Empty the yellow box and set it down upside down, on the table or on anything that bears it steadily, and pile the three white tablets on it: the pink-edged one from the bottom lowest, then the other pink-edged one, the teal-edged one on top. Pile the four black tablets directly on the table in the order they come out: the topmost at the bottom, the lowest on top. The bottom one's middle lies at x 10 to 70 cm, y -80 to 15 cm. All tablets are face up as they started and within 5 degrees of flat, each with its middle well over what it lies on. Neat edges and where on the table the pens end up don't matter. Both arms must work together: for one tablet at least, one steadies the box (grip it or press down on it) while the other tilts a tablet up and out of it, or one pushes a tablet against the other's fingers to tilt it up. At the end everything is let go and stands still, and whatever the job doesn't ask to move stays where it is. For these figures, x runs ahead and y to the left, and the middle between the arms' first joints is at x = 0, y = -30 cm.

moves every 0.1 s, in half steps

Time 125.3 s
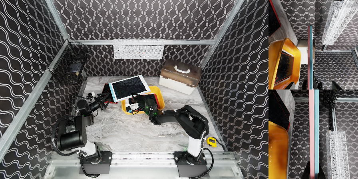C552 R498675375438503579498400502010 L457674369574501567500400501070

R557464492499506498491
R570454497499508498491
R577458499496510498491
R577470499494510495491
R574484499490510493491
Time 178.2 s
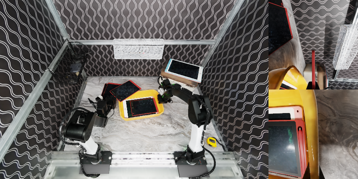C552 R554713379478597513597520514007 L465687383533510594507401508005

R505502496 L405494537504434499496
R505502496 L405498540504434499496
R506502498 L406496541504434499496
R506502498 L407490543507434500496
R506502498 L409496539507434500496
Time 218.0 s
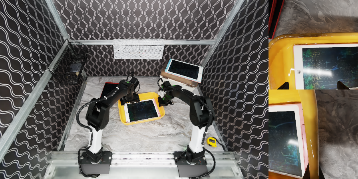C552 R555713372477597507596522517007 L494698368506599512598491517091

R506508528510510503494 L488504484488504507500
R507506530510510503494 L491502492491500504500
R507506530510510503494 L494502495492500503500
R507506530510510503494 L495506496494498502500
R507506530510510503494 L495510496494498502500
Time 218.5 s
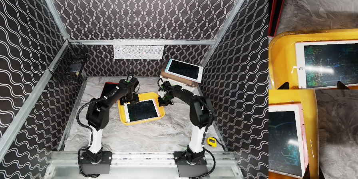C552 R555713372477597507596522517007 L493697367505599509598493516091

R507506530510510503494 L496508498
R507508530510510503494 L497504500
R507508530510510503494
R507506530511510502494
R507506530510510503494
R507508530510510503494
R507506530510510503494
R507506530511510502494
R507508530510510503494
R507506530510510503494
R507506530510510503494
R507516530512510499494 L494512482501496502500
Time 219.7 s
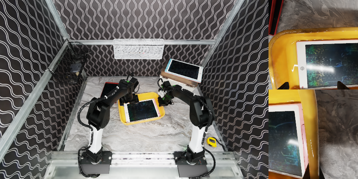C552 R555713372477597507596522517007 L492699366504600507598494517091

R507524530512510496494 L487528462501494504500
R507524530512510496494 L484556462501494504500
R507524530512510496494 L489566478504496502500
R511524532512510496494 L501542502510498500500
R511524532512510496494 L506548508512498499500
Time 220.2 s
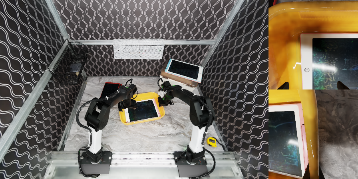C552 R555713372477597507596522517007 L489710361502600504598497519091

R511522532512510496494 L506558511510498500500
R511522532512510496494 L502556503506498501500
R511524532512510496494 L501558502504500499500
R511524532512510496494 L501560502
R511524532512510496494 L500552497
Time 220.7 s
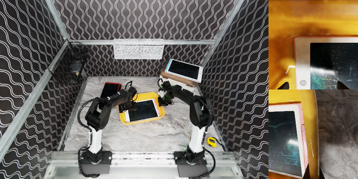C552 R555713372477597507596522517007 L490718362505600508598494520091

R511524532512510496494 L502546496502500499500
R511524532512510496494 L500540493
R511524532512510496494 L497536490499500498500
R511524532512510496494 L496530488
R511524532512510499494 L498522487496500498500
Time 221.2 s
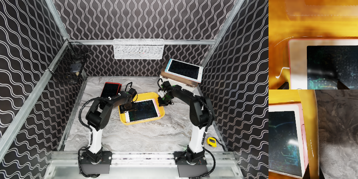C552 R554713372477597507596521517007 L491721363507599510598491519091

R511524532512510499494 L499518486
R509524531512510499494 L505514486496500495500
R507524530512508499494 L510510487497500492500
R507524530510508497494 L512508489497500492500
R506524531510508497494 L516508491498500491500
R503524530512508499494 L521506491497500490500
R505524529512510499494 L524506492497500490500
R503524530512510499494 L530504493499502488500
R500524530512510499494 L536502495499500488500
R500524530510510497494 L535502496498500487500
R500524530512510499494 L530502497499500488500
R500524530512510499494 L523504497500500493500
R500524530512510499494 L522504496500500493500
R500524530512510499494 L522504496500500493500
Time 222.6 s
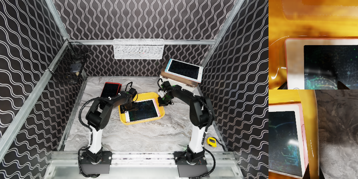C552 R554713372477597507596521517007 L492720363510599510597489520091

R500524530512510499494 L522506496500500493500
R500524530512510499494 L521506494500502493500
R500524530512510499494 L519504496498502494500
R500524530512510499494 L518506497498502494500
R500524530512510499494 L516504498498502494500
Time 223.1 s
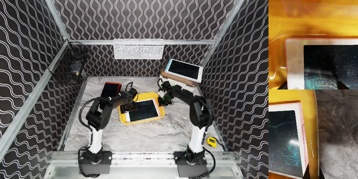C552 R554713372477597507596521516007 L493720363510599510597488521091

R500524530512508499494 L513504498
R500524530512508499494 L513504498
R500522530512510499494 L513504498
R500524530512510499494 L512504499
R500524530512508499494 L512504499
R500524530512508499494 L512504499
R500522530512510499494 L512504499
R500522530512510499494 L512504499
R500522530512508499494 L512504499
R500522530512508499494 L512504499
R500524530512510499494 L512504499
R500522530512508499494 L518496497498504491500
R500524530512508499494 L523488497499506488500
R500522530512508499494 L525478493499508488500
R500524530512510499494 L526468491498510487500
R500522530512508499494 L522460489500512487500
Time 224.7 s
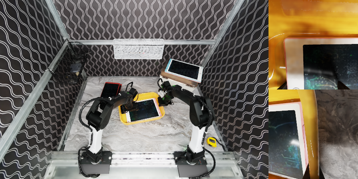C552 R554713372477597507596521516007 L494720363511599509597487520091

R500522530512508499494 L523450487500514487500
R500524530512508499494 L522440493508518487500
R500524530512508499494 L522428499514522485500
R500522530512510499494 L521424504529520485494
R500524530512508499494 L519422508543518487494
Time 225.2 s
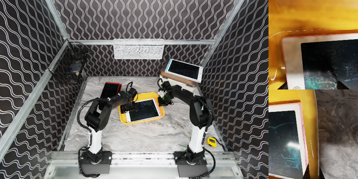C552 R554713372478597507596521516007 L493718361513599510598486514089

R500524530512508499494 L520426510553516487492
R500524530512508499494 L524426522560516490495
R500522530512508499494 L524424535568510486491
R500522530512508499494 L524420545575504483493
R500524530512508499494 L523420540577500479491
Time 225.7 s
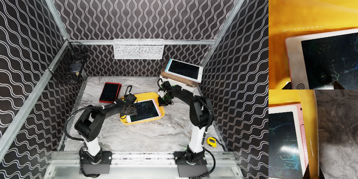C552 R555713372478597507596521516007 L492714358514593534598483506077

R500522530512510499494 L521420534573498477494
R500522530512510499494 L519426528554492472490
R500522530512510499494 L515432524536486468492
R500522530512510499494 L514432525523482465489
R499522528512510499494 L515428526521482461493
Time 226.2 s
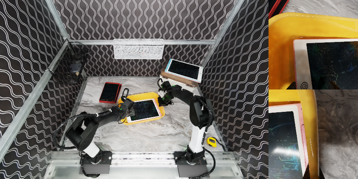C552 R555713372478597507596521517007 L491711358518584552596474509063

R500522530512510499494 L516424528517484457494
R500522530512510499494 L519420528517486452500
R499522528512510499494 L515420529515488454495
R499524528512508499494 L509424528513490458500
R499522528512508499494 L511432527515494466500
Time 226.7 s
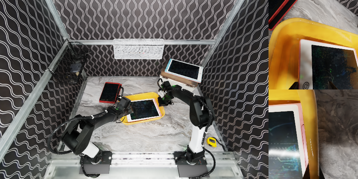C552 R555713372478597507596521516007 L490706360526580554589458519057

R499522528512508499494 L513438523516496475500
R499522528512508499494 L513446520517498482500
R500522530512508499494 L512448519518500484500
R500522530512508499494 L512448519518500484500
R499522528512508499494 L512448519519500486500
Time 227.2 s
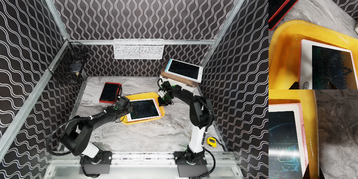C552 R555713372478597507596521516007 L490704360529578555587454520057

R499522528512508499494 L512452519516500488500
R499522528512508499494 L509466516513500490500
R497522530512508499494 L507484512506500495500
R497522530510508500494 L506492508
R496522528510506500494 L505496506
